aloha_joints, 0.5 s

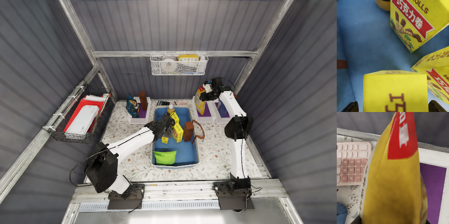R joints 3 141 143 -55 -11 -4, 607 -238 166, 56 22 -80, 22 -97 -11, 49. L joints -40 92 66 -33 -14 -21, 330 78 128, 52 -14 -84, -25 -97 1, 67. Camera -50 61 797, 63 -1 -77, -2 -100 -1
[-0.700, 1.609, 1.149, -0.576, -0.252, -0.366, 0.75, 0.053, 2.455, 2.490, -0.968, -0.186, -0.071, 0.56]

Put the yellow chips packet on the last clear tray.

[-0.699, 1.609, 1.149, -0.576, -0.251, -0.365, 0.76, 0.053, 2.458, 2.507, -0.985, -0.186, -0.071, 0.48]
